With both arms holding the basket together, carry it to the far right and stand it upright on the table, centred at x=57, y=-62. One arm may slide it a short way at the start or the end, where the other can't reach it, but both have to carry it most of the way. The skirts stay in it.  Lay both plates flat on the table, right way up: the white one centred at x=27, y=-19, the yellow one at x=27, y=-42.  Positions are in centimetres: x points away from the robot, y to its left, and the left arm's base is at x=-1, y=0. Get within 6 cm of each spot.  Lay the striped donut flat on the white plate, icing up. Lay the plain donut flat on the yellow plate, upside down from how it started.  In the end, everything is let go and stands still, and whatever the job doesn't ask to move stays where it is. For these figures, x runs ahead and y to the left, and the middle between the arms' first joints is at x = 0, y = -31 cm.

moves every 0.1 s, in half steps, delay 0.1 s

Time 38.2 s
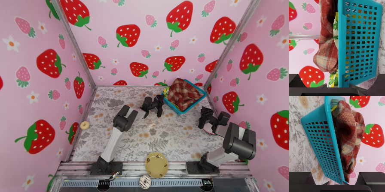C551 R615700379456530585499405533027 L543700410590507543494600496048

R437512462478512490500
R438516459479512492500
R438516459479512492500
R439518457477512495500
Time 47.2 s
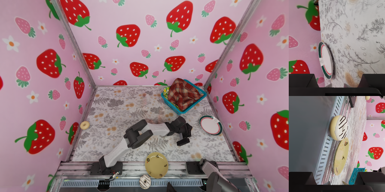C551 R536712258456550575475413543026 L591716345587550499450587500025

hold
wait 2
R495506510
R490514520
R485518530
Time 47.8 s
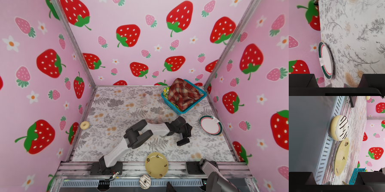C551 R535714259456550575476413543026 L591716345587550499450587500025

R482518535
R482514533
R483512531503496497500
R483506526503496497500
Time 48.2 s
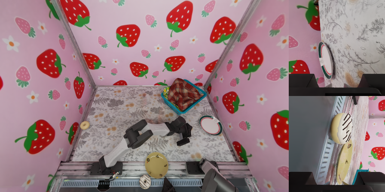C551 R532719265457550575477414545026 L591716345587550499450587500025

R485504526503496497500
R487500525503496497500
R487498523
R488498521
